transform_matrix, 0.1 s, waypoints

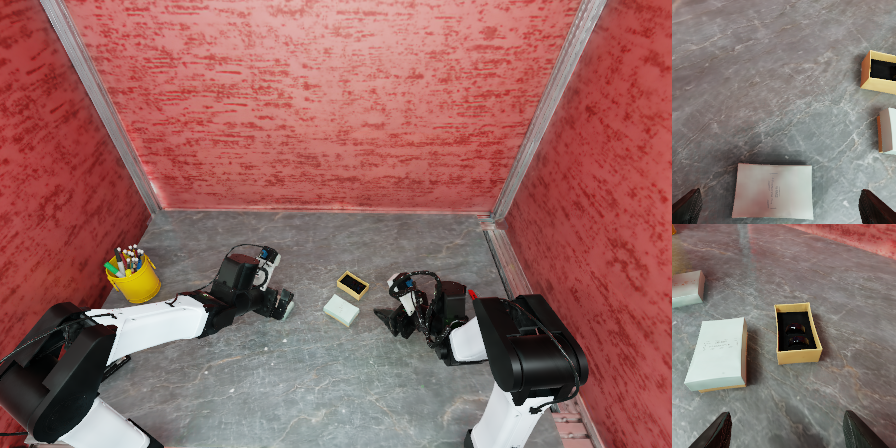R 356 -168 61, 60 69 -41, 75 -66 -1, 63. L 370 115 93, 66 -31 -68, -42 -91 0, 95. Camera -117 -52 815, 71 1 -71, 2 -100 0
right matrix: 0.277 0.748 0.603 0.356 0.296 -0.664 0.687 -0.168 0.914 -0.012 -0.406 0.061; gripper: 0.063
left matrix: 0.616 -0.425 0.663 0.370 -0.285 -0.905 -0.315 0.115 0.734 0.005 -0.679 0.093; gripper: 0.095

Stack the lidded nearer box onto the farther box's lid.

right matrix: 0.265 0.749 0.607 0.357 0.293 -0.662 0.690 -0.168 0.918 -0.005 -0.395 0.060; gripper: 0.064
left matrix: 0.610 -0.450 0.653 0.370 -0.308 -0.893 -0.328 0.119 0.730 -0.001 -0.683 0.084; gripper: 0.096
